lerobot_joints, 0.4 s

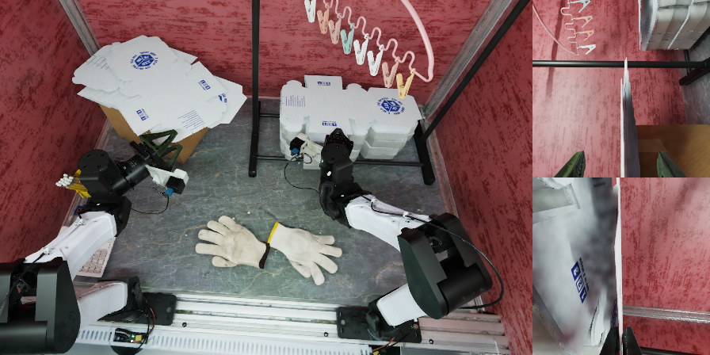R joints 28 91 44 37 37 -82, 436 -188 208, 98 -17 -14, 14 -2 99, 2. L joints 7 69 27 42 45 90, 350 221 247, 78 -63 -1, -1 0 -100, 53. Camera -88 -23 853, 50 2 -86, 6 -100 1
{"right_j1.pos": 27.7, "right_j2.pos": 90.7, "right_j3.pos": 43.6, "right_j4.pos": 36.5, "right_j5.pos": 36.9, "right_j6.pos": -82.1, "right_grip.pos": 2, "left_j1.pos": 7.0, "left_j2.pos": 69.0, "left_j3.pos": 26.8, "left_j4.pos": 41.6, "left_j5.pos": 45.3, "left_j6.pos": 89.9, "left_grip.pos": 54}

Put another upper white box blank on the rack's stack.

{"right_j1.pos": 27.7, "right_j2.pos": 90.7, "right_j3.pos": 43.6, "right_j4.pos": 37.5, "right_j5.pos": 36.8, "right_j6.pos": -82.0, "right_grip.pos": 0, "left_j1.pos": 7.0, "left_j2.pos": 68.9, "left_j3.pos": 26.7, "left_j4.pos": 42.1, "left_j5.pos": 45.2, "left_j6.pos": 90.0, "left_grip.pos": 54}
